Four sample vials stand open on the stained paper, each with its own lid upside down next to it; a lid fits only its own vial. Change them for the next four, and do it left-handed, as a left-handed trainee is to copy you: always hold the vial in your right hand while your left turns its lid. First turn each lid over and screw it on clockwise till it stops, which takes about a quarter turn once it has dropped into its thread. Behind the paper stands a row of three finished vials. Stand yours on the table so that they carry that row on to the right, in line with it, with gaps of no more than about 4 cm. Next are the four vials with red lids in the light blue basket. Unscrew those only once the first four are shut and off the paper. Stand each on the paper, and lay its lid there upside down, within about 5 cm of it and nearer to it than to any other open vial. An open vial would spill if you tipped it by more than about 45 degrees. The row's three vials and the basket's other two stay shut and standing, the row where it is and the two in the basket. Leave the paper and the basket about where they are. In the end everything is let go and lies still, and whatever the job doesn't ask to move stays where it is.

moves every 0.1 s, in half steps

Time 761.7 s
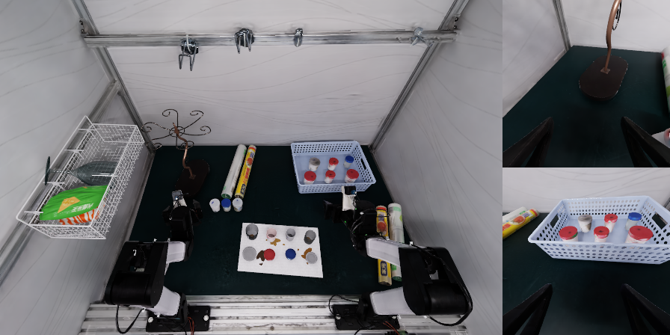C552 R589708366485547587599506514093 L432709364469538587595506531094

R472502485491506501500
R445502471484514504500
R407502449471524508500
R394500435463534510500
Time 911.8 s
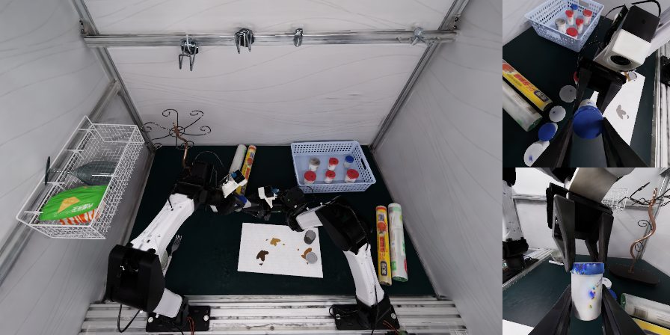C552 R495691354401491493493492599033 L495683352572565524541487410039

L500502497500500500493
L500502497500500500494
L500500497500500500494
L502500499501504502504
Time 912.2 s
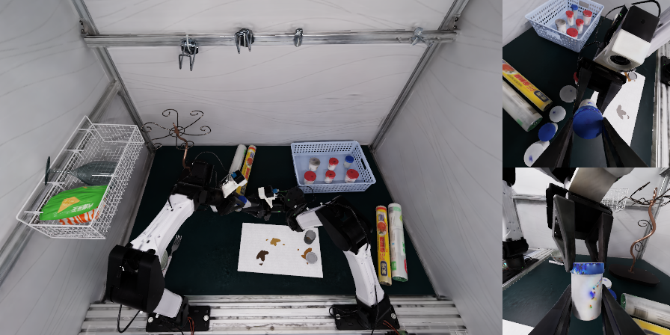C552 R495691353401491493493492599033 L495683352572565524541488410039

L500500500503506500500
R500502503499500498534 L500500500504510502500
R500502503499500498534 L500500500507512503500
R498502501499498498524 L500500500507514503500
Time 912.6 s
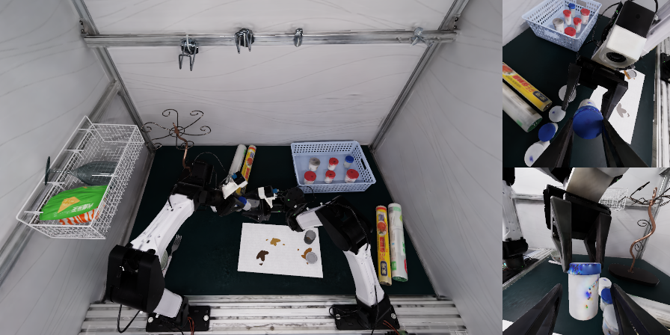C552 R495691354401491493494492599065 L495684351572566523539489408039

L501498504508516501500
L500496507508516501500
L501496509510516500500
R518500502 L494494509507514500500
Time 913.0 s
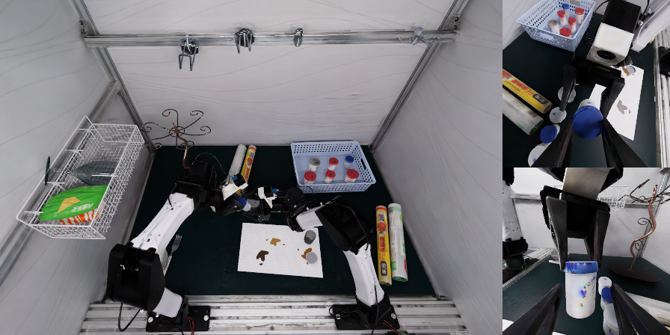C552 R495692354401492493494493600065 L494684350573566520533493406039

R538502502 L487494509504510499500
R566500497498504497500 L488496514504506502500
R590500492494508492500 L496500515502506503500
R603486473485522479500 L539510526503508510500
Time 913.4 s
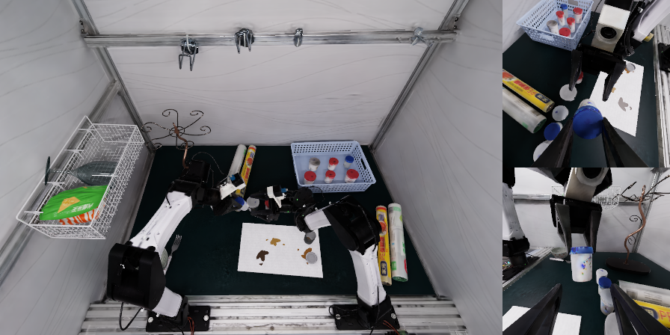C552 R505692354400495498498497600065 L493684351573566519531494405039

R605474461475532466500 L578518540504508519500
R608478452466544453500 L615530550504508526500
R612494457458554444500 L631536559506506533500
R622542457442564433500 L629538570508500536500
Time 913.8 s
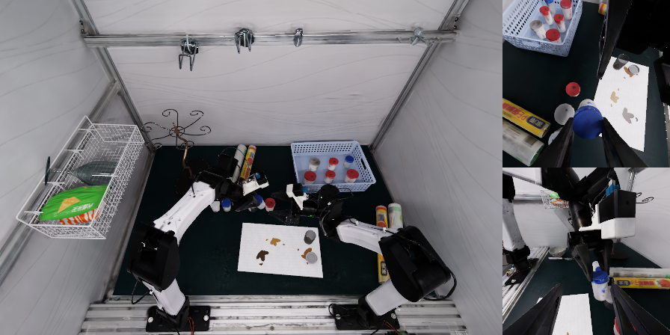C552 R523676346403510520520502598065 L512687355567573513521498402039

R635586455427572427500 L624540573508498539500
R649620447417576419500 L618546568505496538500
R659636437412580415500 L612552560504496539500
R669636430411582414500 L584568545496494540500
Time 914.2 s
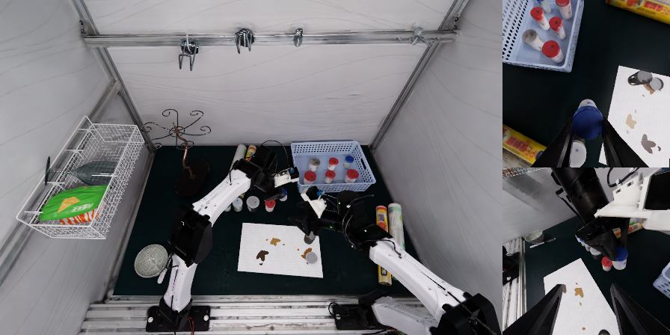C552 R543682339425549545558516580065 L535691366556581515517506402039

R674616427415582416500 L559578534494494539500
R674596424422582418500 L519594516487494537500
R673584422427580422500 L493602507484494536500
R643570432439566436500 L477600499483494532500
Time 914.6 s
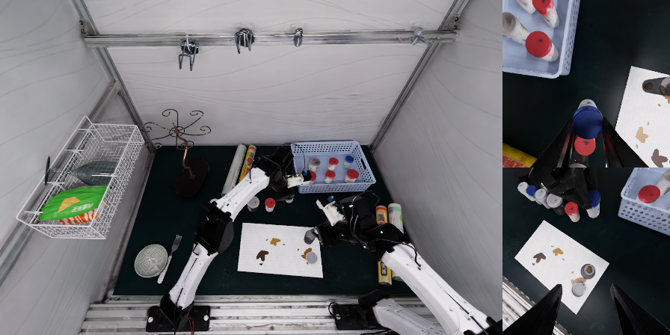C552 R566692330467584543588510547065 L541703369545589511517504401039

R614552443452552451500 L477590499486496525500
R571536461468534469500 L478574501490498517500
R541522478482520481500 L481560504495498513500
R519512492490510490500 L484554504497498510500
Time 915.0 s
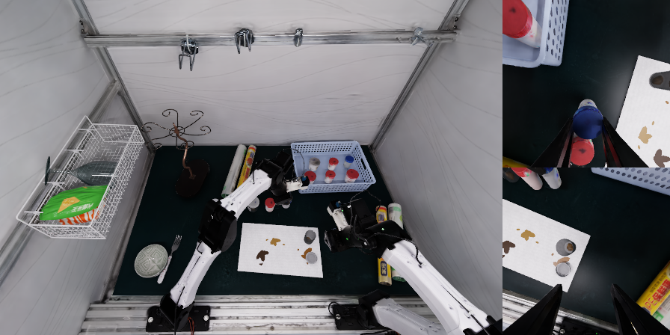C552 R576697324488593533595501531065 L540710367539592506517499401039

R509506499494506495500 L486550505499498508500
R504504502495504496500 L490534510502498506500
R501504502494504499500 L492518513504498505500
R501504502 L494510516505498504500
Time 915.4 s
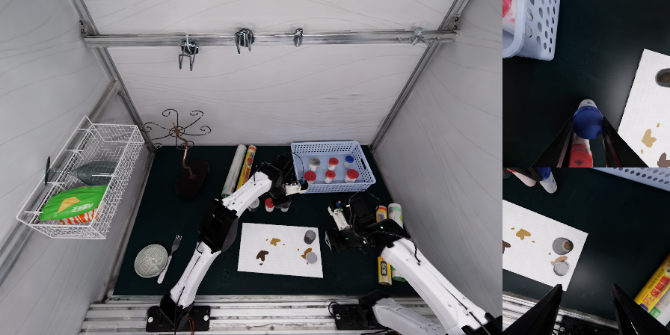C552 R577697324490594532596500530065 L539714367538593504517498402039

L492510513505498504500
L492510513505498504500
L492510513504498505500
L493504510
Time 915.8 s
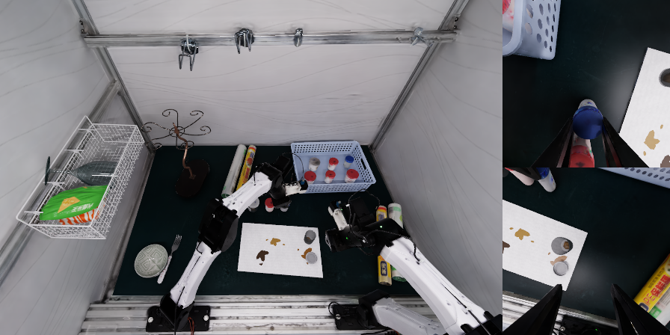C552 R577697324491595531596500529065 L538715367537593505518499402039

L494502509
L497502507
hold
hold
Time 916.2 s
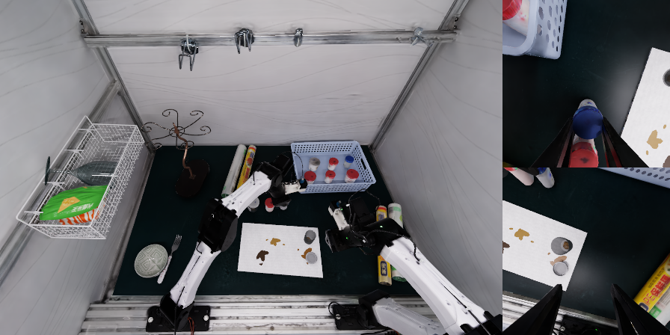C552 R577697324491595531596500529065 L538714369537593508518501402039

L500508497
L499512496
L499512496
L500506497
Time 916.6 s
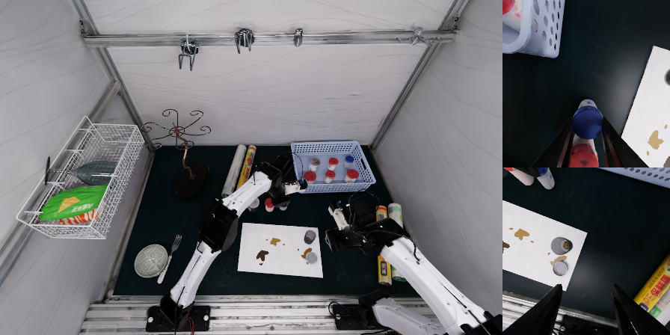C552 R577697324491595531596500529065 L538716368536593506518500402039

hold
hold
hold
R476514488494508499500 L502502499
R452530475487518499500 L504506499
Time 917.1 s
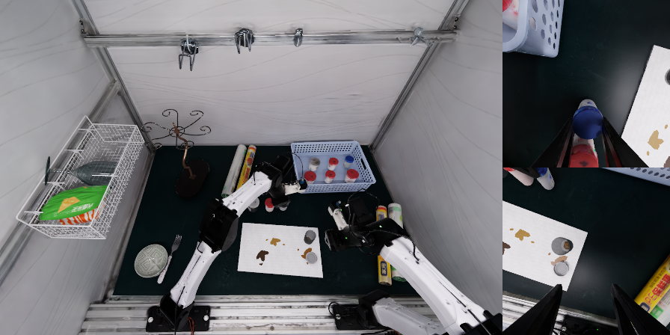C552 R575698323490595530596501528065 L538716368536593506518500402039

R425550458478532496506 L503506500502502499535
R417564449472548495506 L502506499502502499535
R437556457478550494505 L502506499500502500521
R460540472487548495500 L500506497
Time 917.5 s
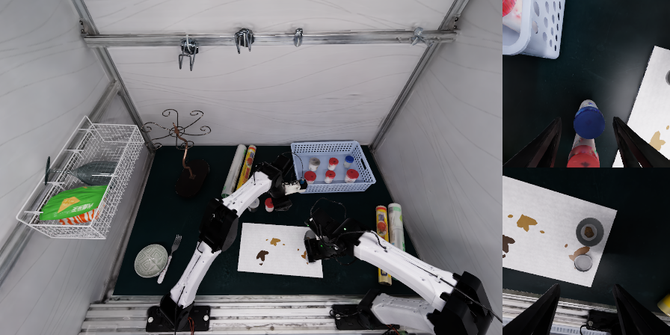C552 R562708314496599515599501516071 L538716369536593507517501402072

R484514492499536498500 L500506497
R497502502503524498500 L499506496
R501498504504512499500 L499492496
R504498505505506496500 L499476496
